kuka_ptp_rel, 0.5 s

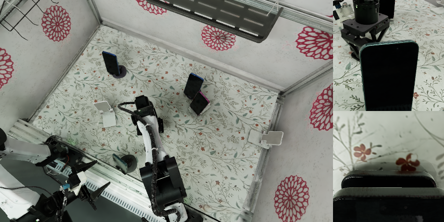R joints 43 120 88 -60 -2 14, 279 -32 37, -1 1 -100, 50 -86 -1, 72. L joints -121 84 48 -63 -71 -104, 27 44 168, 84 -45 -31, -45 -89 6, 93. Camera 161 -170 853, 27 13 -95, 43 -90 0

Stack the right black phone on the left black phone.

R: PTP_REL {A1 0.03, A2 -0.03, A3 -0.15, A4 0.03, A5 0.00, A6 0.02}
R: GRIP(55.6)
L: GRIP(92.8)
